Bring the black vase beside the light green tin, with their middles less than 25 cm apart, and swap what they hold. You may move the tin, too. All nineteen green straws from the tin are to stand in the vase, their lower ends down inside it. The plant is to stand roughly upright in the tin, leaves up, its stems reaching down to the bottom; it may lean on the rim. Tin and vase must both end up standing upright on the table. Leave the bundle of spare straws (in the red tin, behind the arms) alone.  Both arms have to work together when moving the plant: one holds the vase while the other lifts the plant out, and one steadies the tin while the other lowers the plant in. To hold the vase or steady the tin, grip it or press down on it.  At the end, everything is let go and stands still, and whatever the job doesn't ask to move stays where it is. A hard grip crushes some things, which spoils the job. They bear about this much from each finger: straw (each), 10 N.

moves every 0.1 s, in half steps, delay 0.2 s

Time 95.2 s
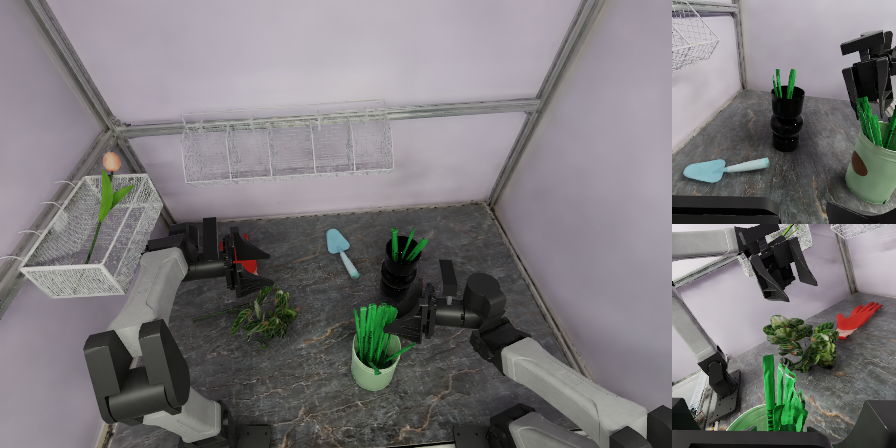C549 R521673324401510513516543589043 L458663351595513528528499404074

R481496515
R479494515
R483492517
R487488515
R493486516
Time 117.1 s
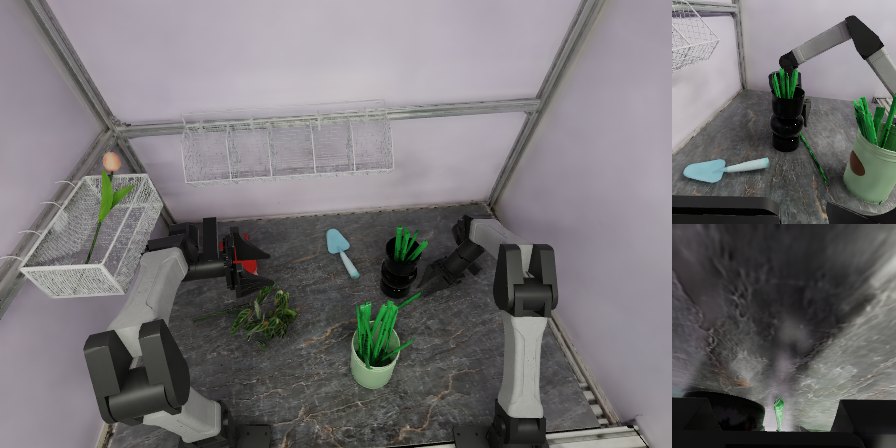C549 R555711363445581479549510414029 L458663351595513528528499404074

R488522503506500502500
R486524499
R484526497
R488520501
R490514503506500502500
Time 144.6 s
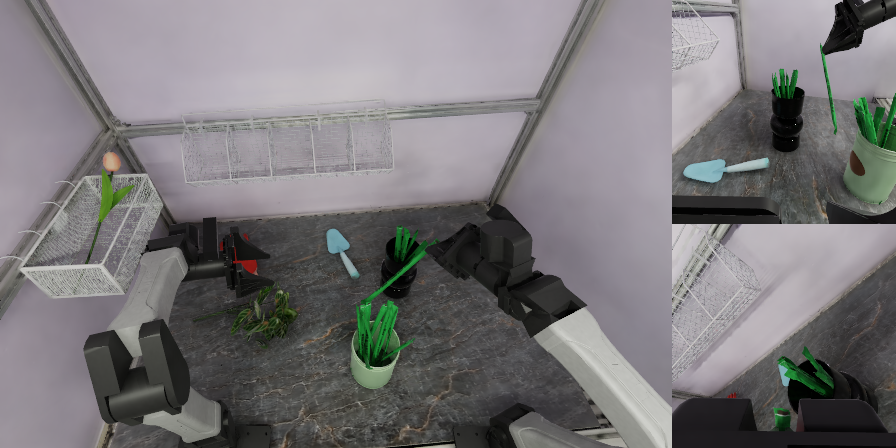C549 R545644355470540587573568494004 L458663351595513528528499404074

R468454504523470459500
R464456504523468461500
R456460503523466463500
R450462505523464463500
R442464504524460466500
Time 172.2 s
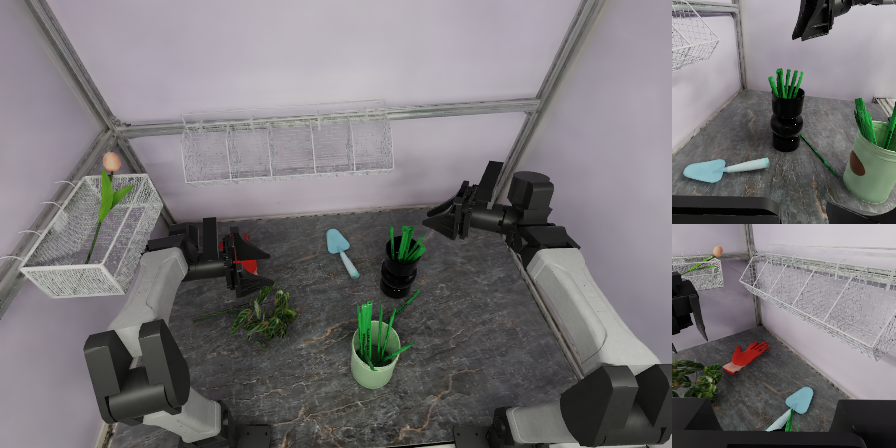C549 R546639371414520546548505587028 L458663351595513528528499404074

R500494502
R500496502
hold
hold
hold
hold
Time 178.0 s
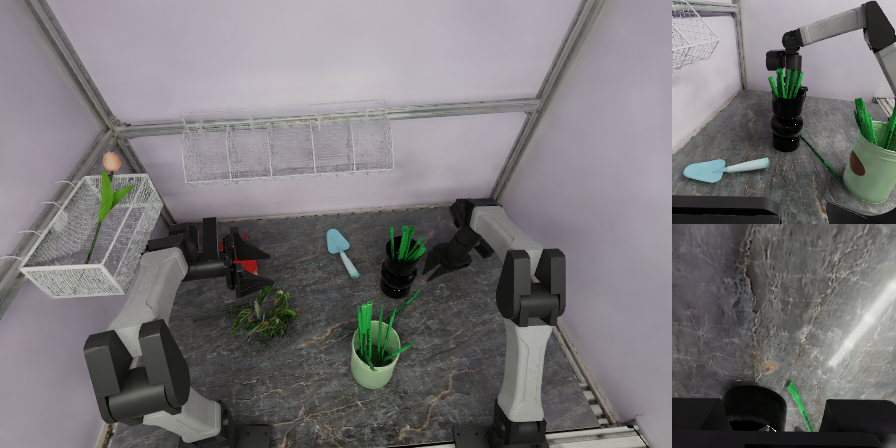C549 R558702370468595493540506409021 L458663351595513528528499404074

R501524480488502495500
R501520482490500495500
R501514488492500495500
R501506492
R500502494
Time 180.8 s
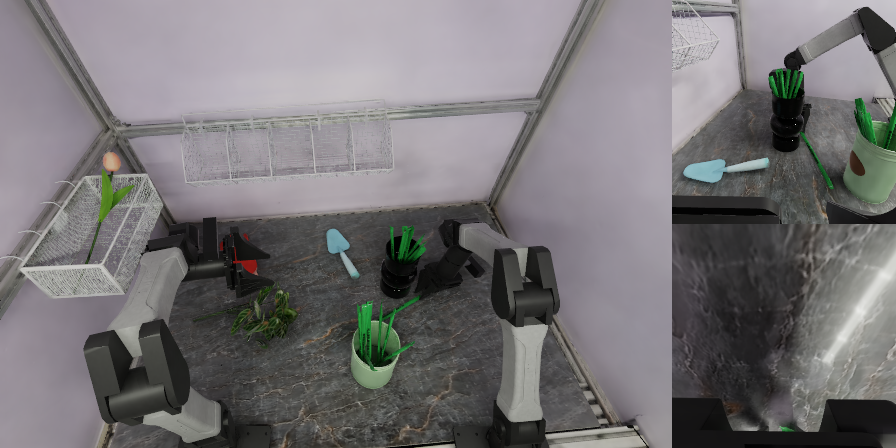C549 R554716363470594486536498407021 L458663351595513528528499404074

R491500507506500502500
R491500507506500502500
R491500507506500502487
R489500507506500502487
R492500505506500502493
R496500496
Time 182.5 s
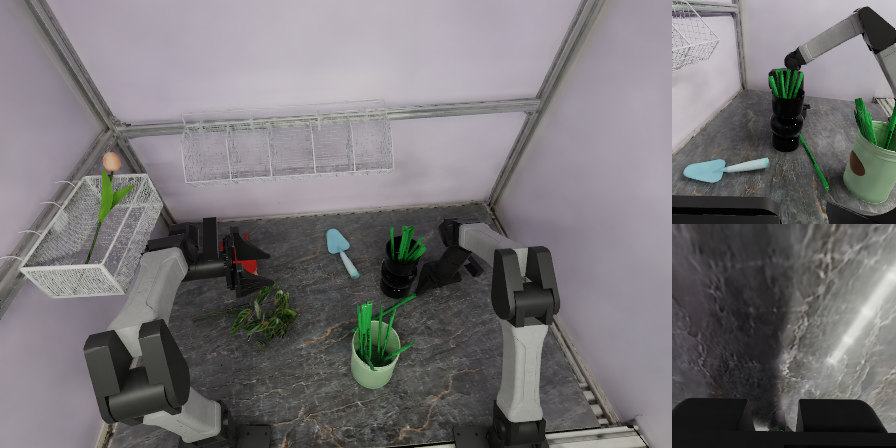C549 R554717365469594488536500407006 L458663351595513528528499404074

R494500500502498500493
R496500498
R498500494
R499500492
R499500492
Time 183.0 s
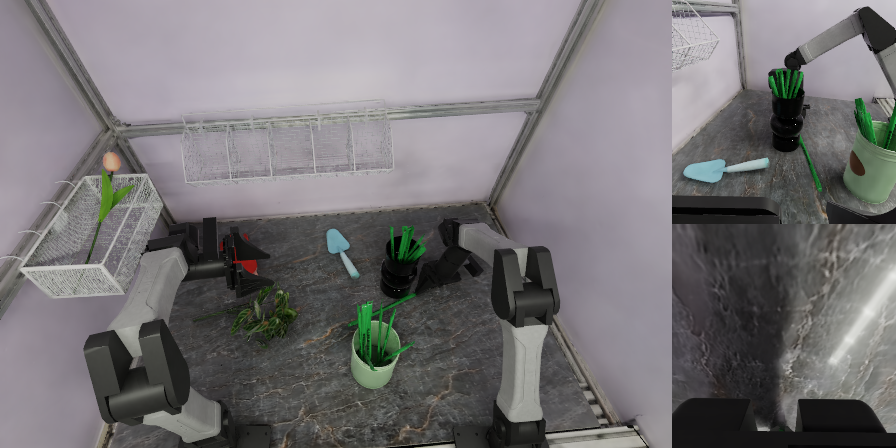C549 R553717365468594489536501407004 L458663351595513528528499404074

R499500492
R499500492
R499500492
R497500492
R503490492
R509480493
R517470491
R524462494
R535452492
R541442491
R538444501
R530446508510498501500
R517450513512496501500
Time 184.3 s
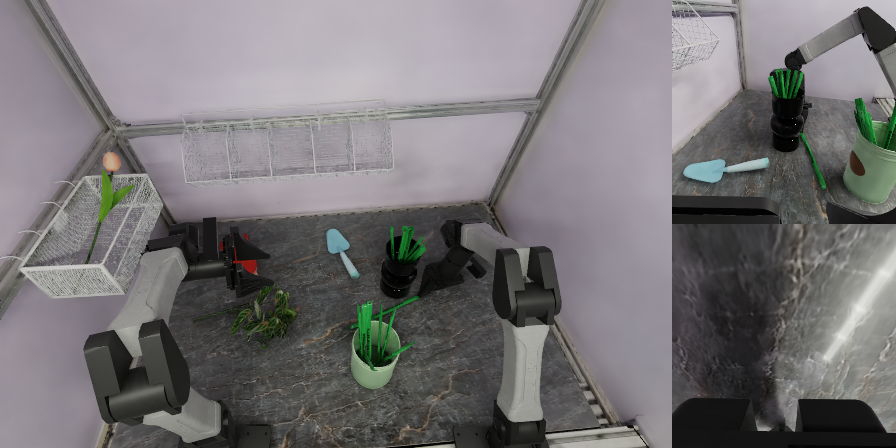C549 R557716362469594484535496407004 L458663351595513528528499404074

R511452513512496501500
R511456513512496501500
R511456515512498501500
R511460515512498501500
R509474511508500501500
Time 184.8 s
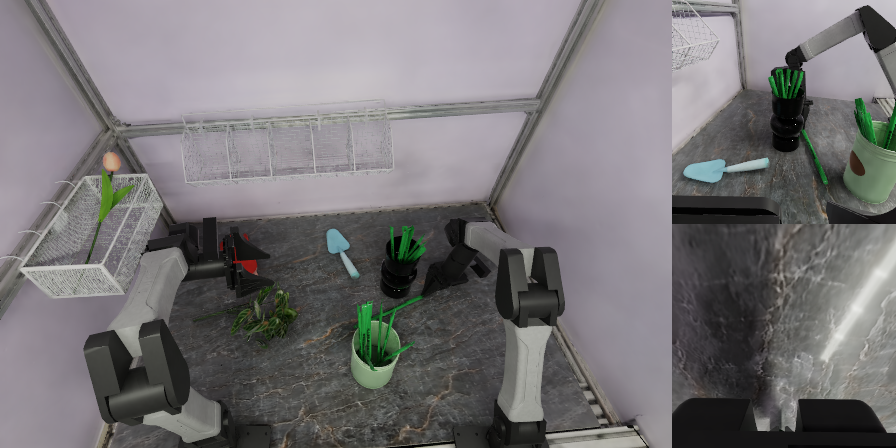C549 R557714362469594485536497407004 L458663351595513528528499404074

R506492502
R502504496
R500508496
R500508496
R500508498
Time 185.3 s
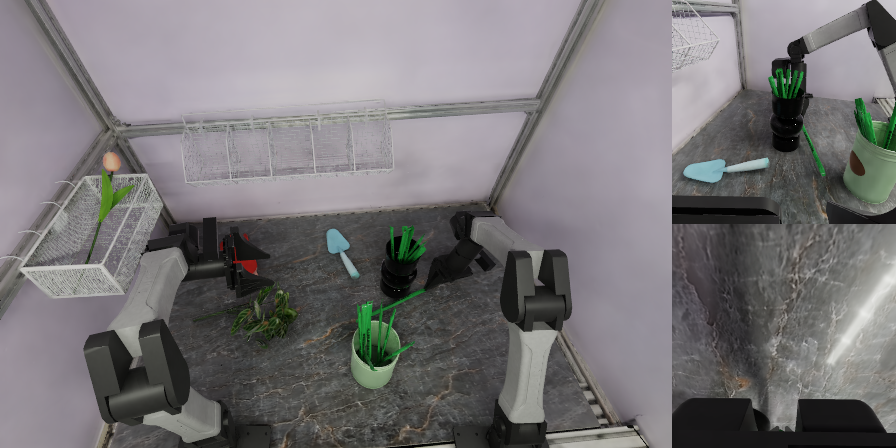C549 R559708364469594490537502407004 L458663351595513528528499404074

R498508498
R498508498
R500508498
R500508498
R498506498
R500506498
R500506498
R500506498
R500506498
R500506498
R500506498
R500506498
R500506498
R500504498
R500504500
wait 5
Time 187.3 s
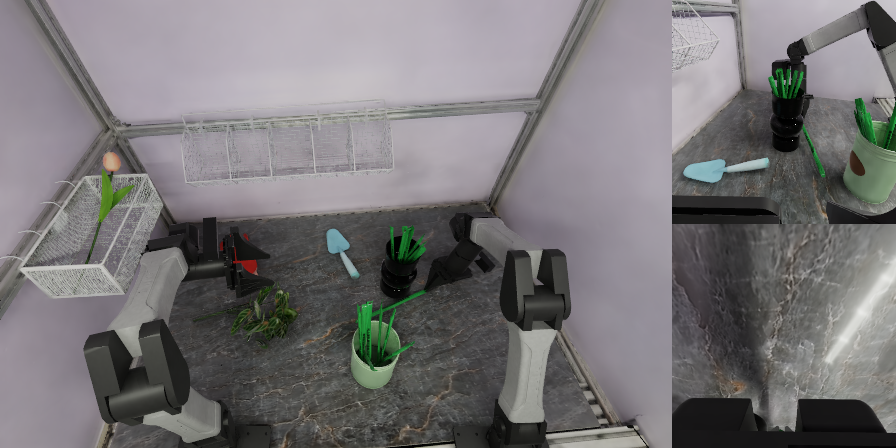C549 R559709364469594489537501407004 L458663351595513528528499404074

R499474486516504503500
R498452468530508504500
R495424456546512507500
R494394474561516510500
R492386493571518511500
R490394495569518513500
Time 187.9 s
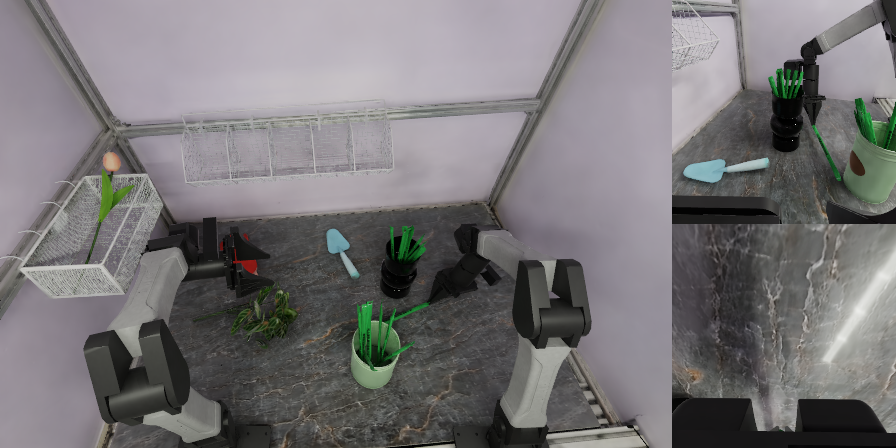C549 R559705351468595498534509406004 L458663351595513528528499404074

R487404491561516512500
R485406489557514512500
R480400497556508506500
R474396502552502500500
R467392514549494489500
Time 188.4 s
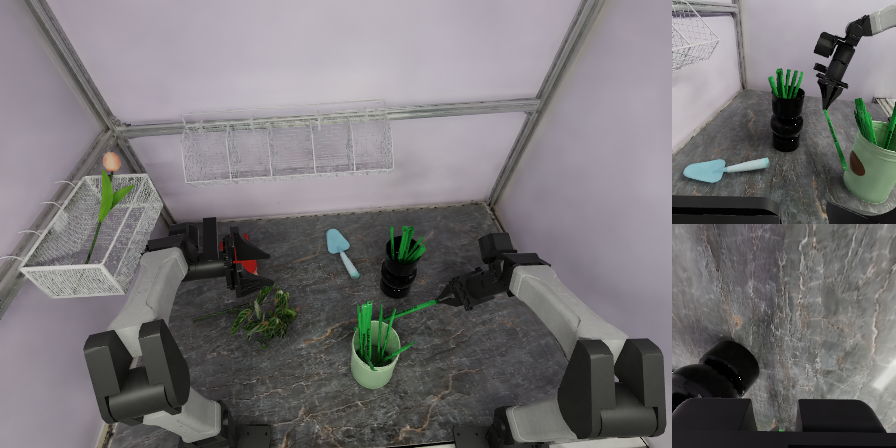C549 R559689346467588534525543413004 L458663351595513528528499404074

R465394520544490479500
R468386532542490471500
R470376534542490467500
R474380526538488465500
R479394519533488460500
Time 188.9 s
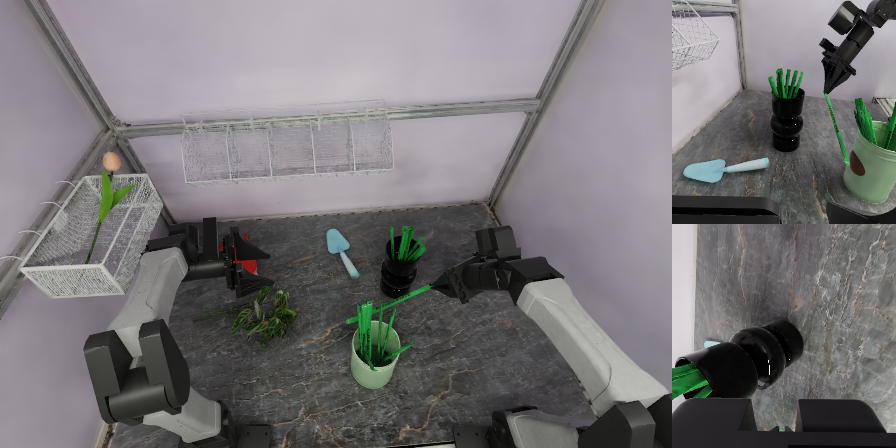C549 R552673349472580552537560429004 L458663351595513528528499404074

R483406515529488458500
R483414513527486456500
R485412513527486454500
R485408513527486454500
R483406511529484454500
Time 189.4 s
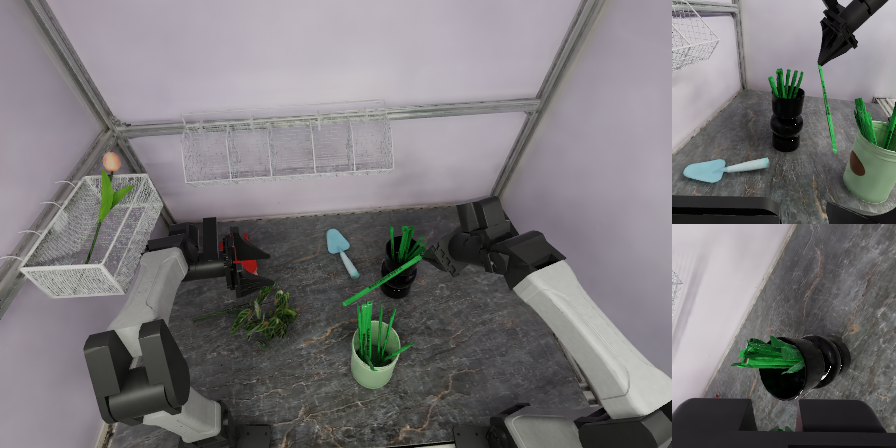C549 R543650356483570569559564450004 L458663351595513528528499404074

R483406509531482454500
R484418503529476456500
R484426501529472458500
R484440495527470462500
R480448493525468464500
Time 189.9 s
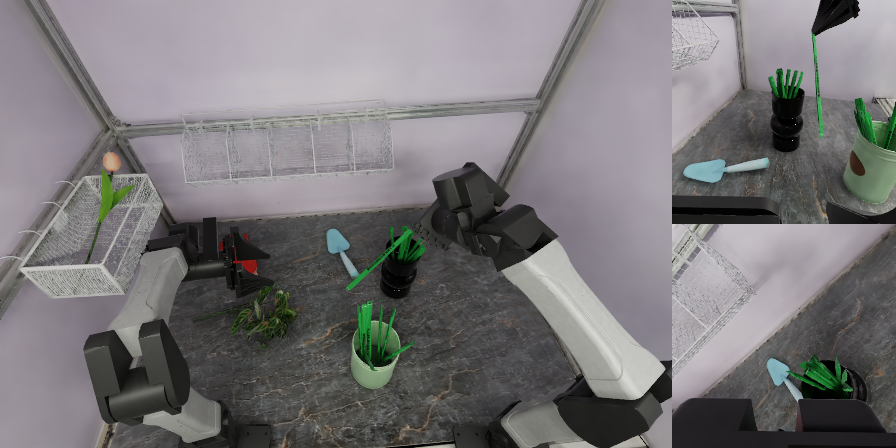C549 R536633361488558581578556472004 L458663351595513528528499404074

R474448492524464468500
R468442498526462472500
R464438498530458474500
R458432497532456476500
R452430497532452478500
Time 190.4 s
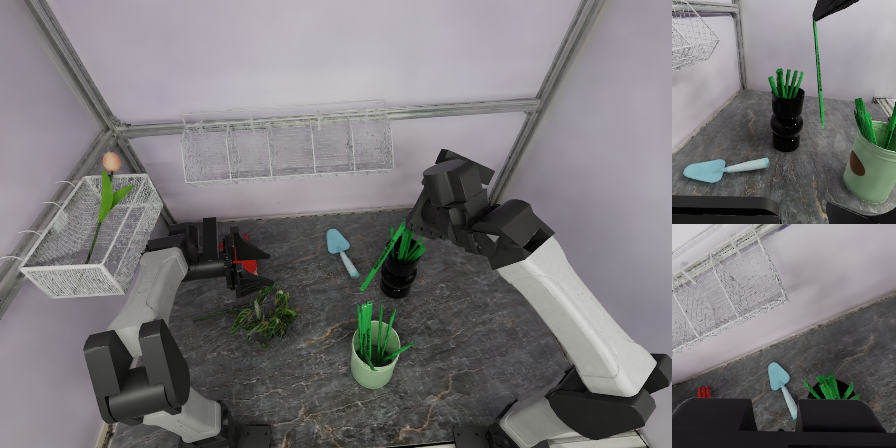C549 R533628360483553583591541492004 L458663351595513528528499404074

R446428494531450480500
R444430494531448480500
R445432490529448480500
R443430490529448480500
R445432488529446480500
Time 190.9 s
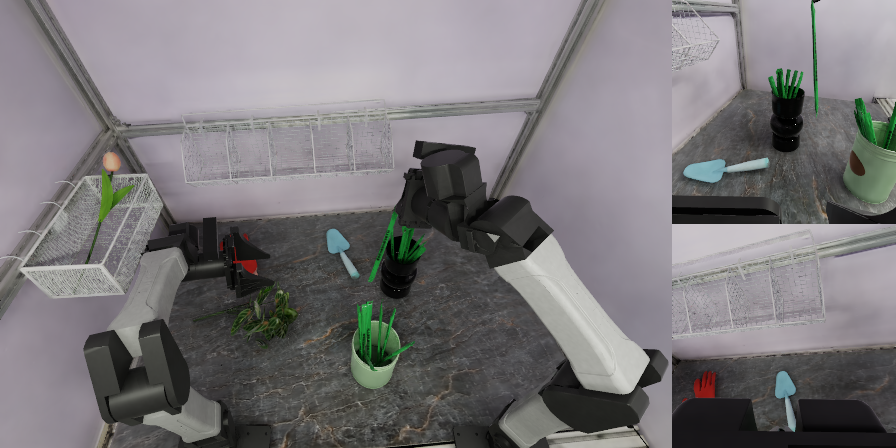C549 R526619361469544584594523523004 L458663351595513528528499404074

R445434486529446480500
R447440482530446478500
R459454481521458483500
R473472478513470489500
R488488477507482492500
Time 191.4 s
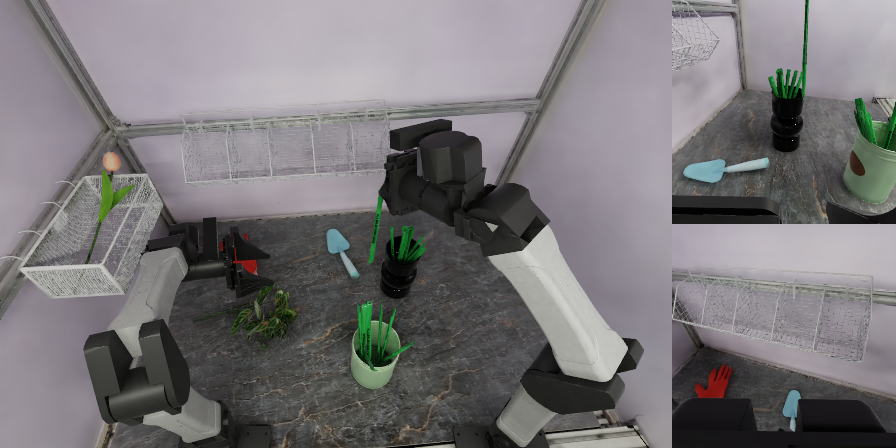C549 R517609363452535580587507549004 L458663351595513528528499404074

R494494476502486494500
R494494478500488496500
R494494478500490498500
R495490480500492500500
R497488486
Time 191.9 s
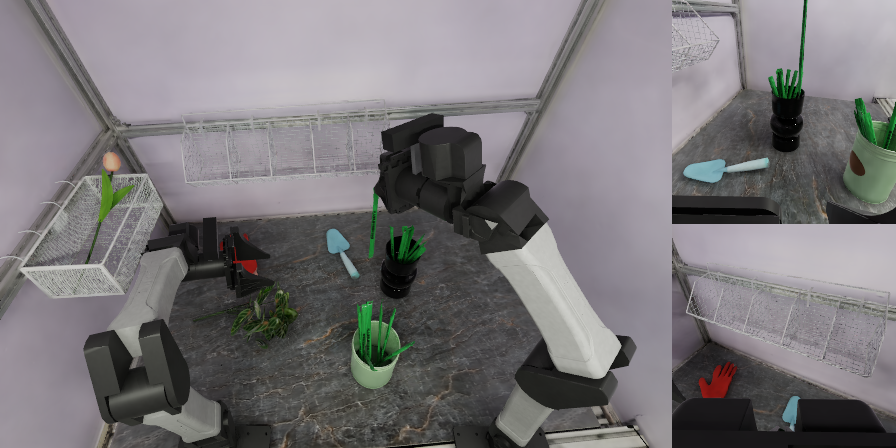C549 R516609362448536578584503554004 L458663351595513528528499404074

R501486492
R502490496
R502496498
hold
hold
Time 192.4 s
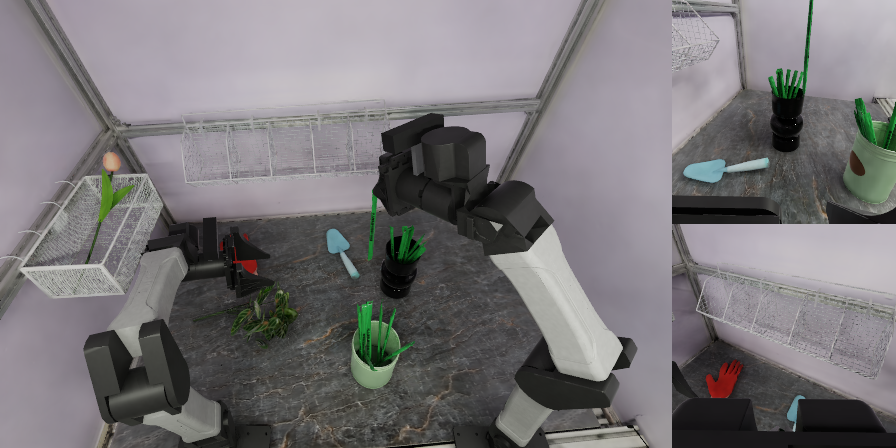C549 R515608360446535577582503556004 L458663351595513528528499404074

R521512513
R542524527
R563522540
R577500553508502505500
R553476544513498509500
R549472539513494509500
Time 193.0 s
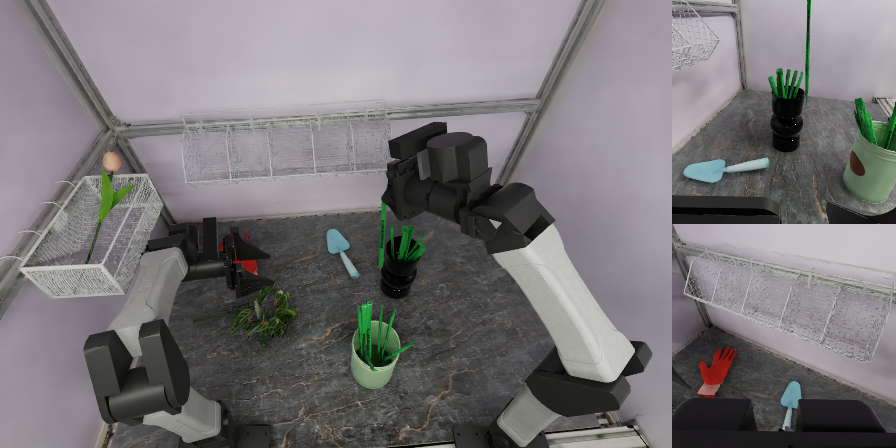C549 R524615365449542575584503555004 L458663351595513528528499404074

R553474542512494507500
R548480537510494507500
R546502535510496505500
R534522532508494505500
R520550523508496503500
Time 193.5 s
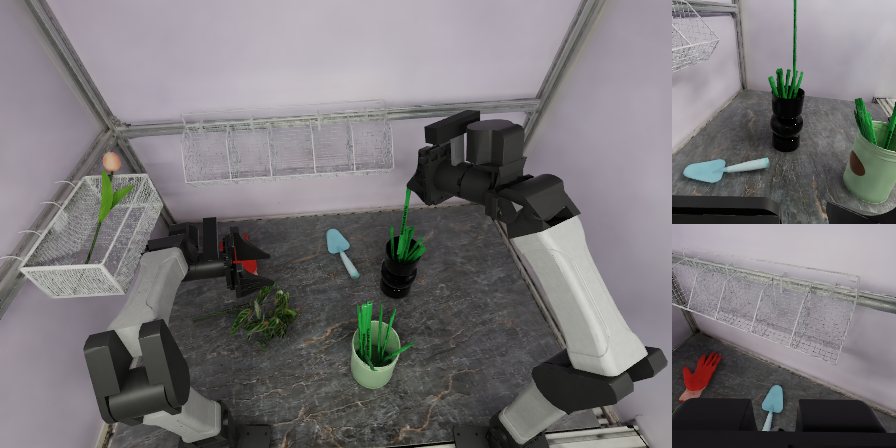C549 R536614373448538576584504554004 L458663351595513528528499404074

R511558521510498503500
R503544514514498505500
R501534516518500507500
R499530518522500507500
R501536516520500507500
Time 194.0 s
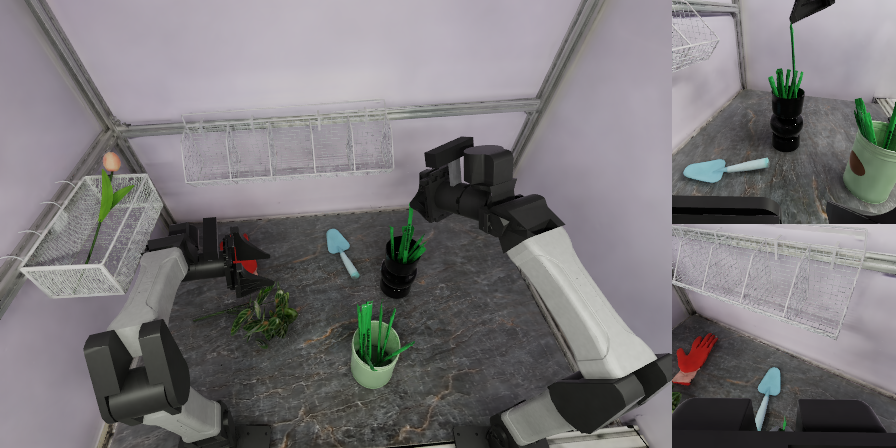C549 R538631373447544572582506556004 L458663351595513528528499404074

R501538518518502507500
R501540518518502507500
R503542518518502507500
R503542516518502507500
R503542516518502507500
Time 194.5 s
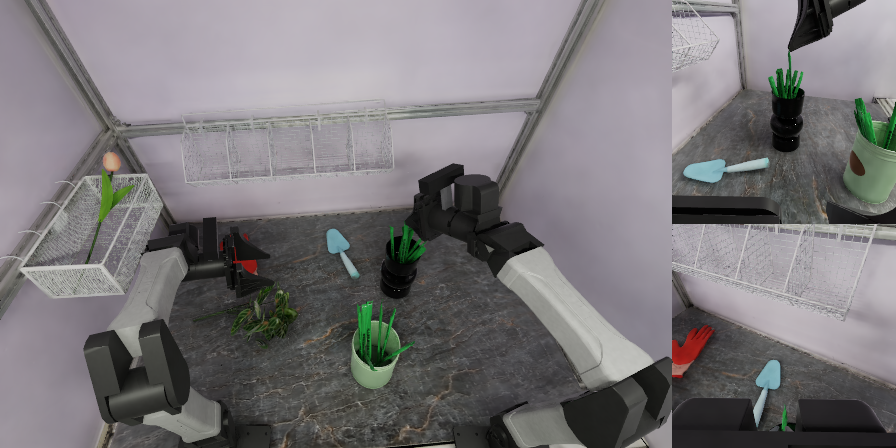C549 R537648373446543573582506557004 L458663351595513528528499404074

R503536516518502507500
R503530514518502507500
R505508516518502507500
R505492514516502505500
R507492511512502505511
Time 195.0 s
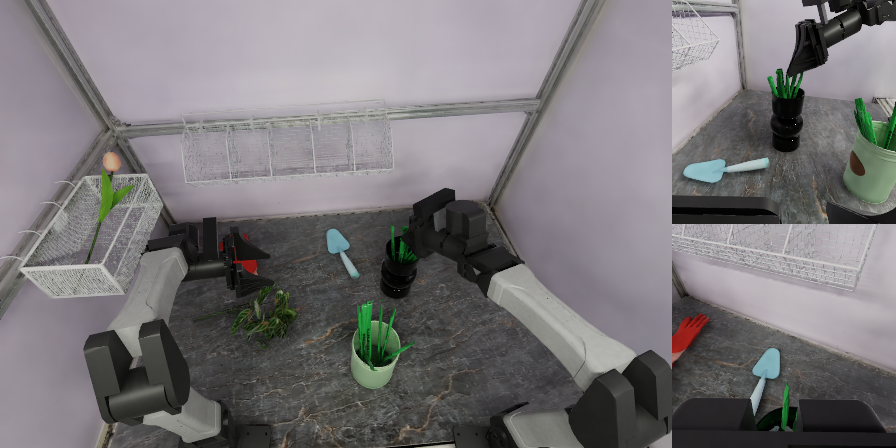C549 R537660374446541573582506557004 L458663351595513528528499404074

R507494509510504503511
R510494507508504503507
R510492507508504503500
R510490507508504503500
R510490507508504503500
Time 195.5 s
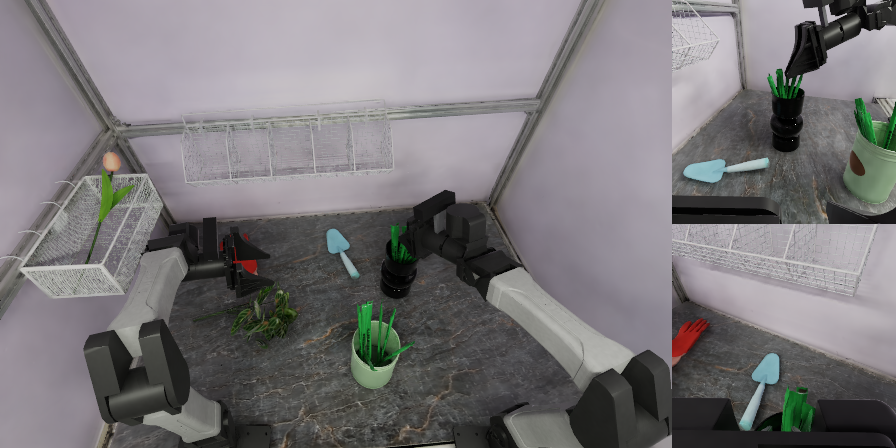C549 R537661374445539574581505558015 L458663351595513528528499404074

R510492507506504502500
R510492507
R508494505502502500513
R504498502500502500513
R500502500500500500507
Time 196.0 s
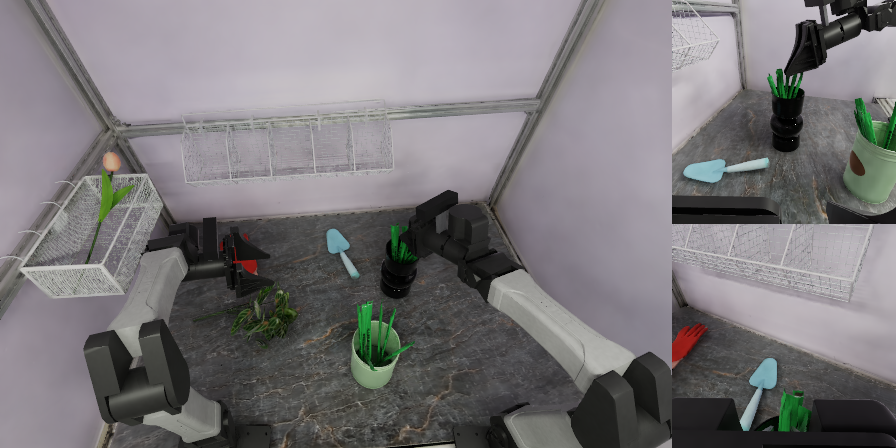C549 R538659375445535576582504557020 L458663351595513528528499404074

hold
hold
hold
hold
hold
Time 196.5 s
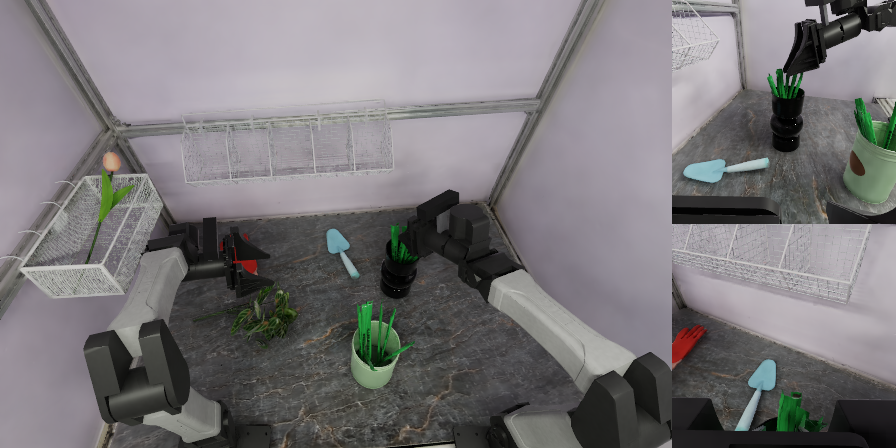C549 R538659375445535576582504557027 L458663351595513528528499404074

R502496496
R502492496
R509464485
R518438475
R529412456
R536392444
R531412430494492502500
R521446419488486505500
